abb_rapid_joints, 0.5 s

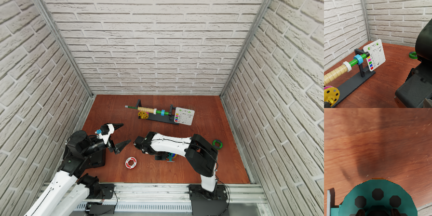R joints 63 107 76 -71 26 -20, 198 -82 86, 28 -38 -88, 95 -2 31, 28. L joints -15 34 28 -1 43 10, 206 125 291, 51 -85 -9, -86 -51 -9, 93. Camera -112 -58 881, 63 0 -78, 1 -100 0
T_ROB_R: MoveAbsJ [62.7,107.2,75.7,-71.4,25.9,-19.7], vmax, fine, tool0;
T_ROB_R: g_MoveTo 27.7;
T_ROB_L: MoveAbsJ [-15.5,34.2,28.0,-0.5,42.8,10.1], vmax, fine, tool0;
T_ROB_L: g_MoveTo 92.5;

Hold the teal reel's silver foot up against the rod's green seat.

T_ROB_R: MoveAbsJ [55.4,97.4,70.5,-64.0,19.6,-15.4], vmax, fine, tool0;
T_ROB_R: g_MoveTo 16.5;
T_ROB_L: g_MoveTo 93.0;
